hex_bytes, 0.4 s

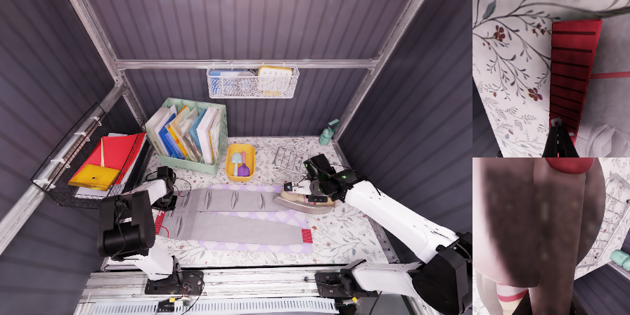R 301 643 352, 11 89 44, 3 -45 89, 24. L -345 770 326, -40 92 2, 92 40 -4, 0. Camera 798, 0 78 63, 100 0 0

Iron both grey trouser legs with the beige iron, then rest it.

80F7FB8007FF8137FDFFF8008008008007FA7F1FFF
